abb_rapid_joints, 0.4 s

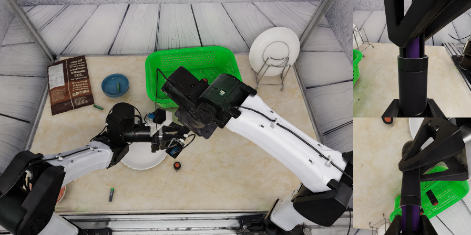R joints 47 97 104 -80 13 -95, 273 -71 243, 38 7 -92, 60 75 30, 21. L joints -32 99 45 38 58 10, 270 -36 172, -4 -99 -15, -100 3 4, 27. Camera -24 -5 800, 49 -3 -87, -8 -100 -1
T_ROB_R: MoveAbsJ [46.9,96.6,103.9,-79.8,13.1,-94.9], vmax, fine, tool0;
T_ROB_R: g_MoveTo 20.7;
T_ROB_L: MoveAbsJ [-32.5,98.6,45.3,38.2,58.3,10.0], vmax, fine, tool0;
T_ROB_L: g_MoveTo 27.0;

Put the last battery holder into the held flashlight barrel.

T_ROB_R: MoveAbsJ [47.9,95.4,102.1,-78.2,14.7,-93.1], vmax, fine, tool0;
T_ROB_R: g_MoveTo 0.0;
T_ROB_L: MoveAbsJ [-32.5,98.6,45.3,38.4,58.3,10.0], vmax, fine, tool0;
T_ROB_L: g_MoveTo 0.0;
